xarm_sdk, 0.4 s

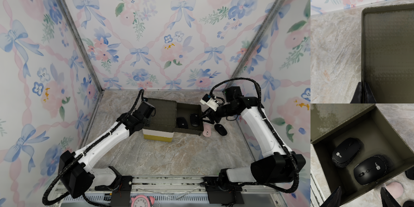R 298 -199 253, 27 56 -78, 79 -59 -15, 59. L 310 151 223, 69 -2 -73, -13 -99 -10, 5. Camera -112 85 859, 64 -1 -77, 0 -100 1
right.set_servo_cartesian([298.0, -199.4, 252.6, -169.0, -37.0, 46.8])
right.set_gripper_position(547)
left.set_servo_cartesian([310.0, 151.0, 223.2, -172.1, -42.8, -12.9])
left.set_gripper_position(42)

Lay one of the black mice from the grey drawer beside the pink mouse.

right.set_servo_cartesian([294.9, -129.8, 260.8, -167.2, -24.6, 16.8])
right.set_gripper_position(700)
left.set_servo_cartesian([310.0, 151.2, 223.2, -172.0, -42.8, -12.9])
left.set_gripper_position(0)
